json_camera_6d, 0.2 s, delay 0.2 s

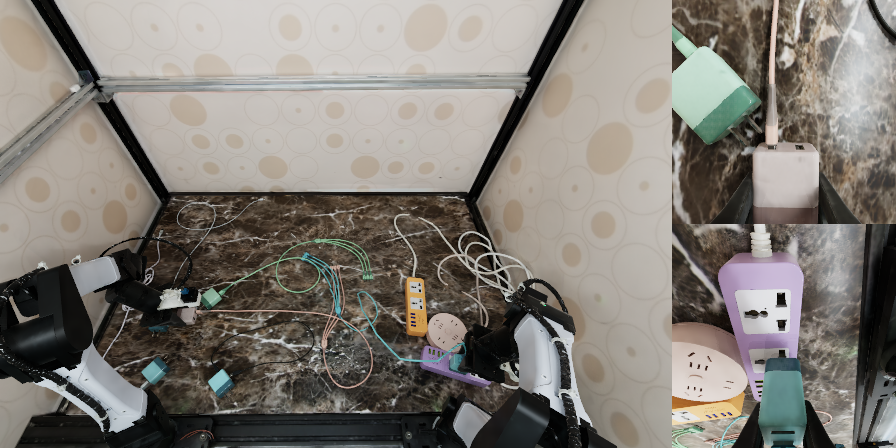R 288 311 673, -25 60 76, -29 70 -65, 26. L -414 247 806, 41 56 72, 9 76 -65, 40. Camera 798, 0 -64 -77
{"right": {"position": [0.288, 0.311, 0.673], "rotation": [0.922, 0.387, 0.004, -0.291, 0.701, -0.651], "gripper": 0.026}, "left": {"position": [-0.414, 0.247, 0.806], "rotation": [0.908, -0.328, -0.261, 0.088, 0.758, -0.646], "gripper": 0.040}}

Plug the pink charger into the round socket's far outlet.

{"right": {"position": [0.287, 0.316, 0.677], "rotation": [0.922, 0.387, 0.000, -0.298, 0.709, -0.640], "gripper": 0.000}, "left": {"position": [-0.413, 0.235, 0.792], "rotation": [0.908, -0.327, -0.261, 0.088, 0.759, -0.645], "gripper": 0.000}}
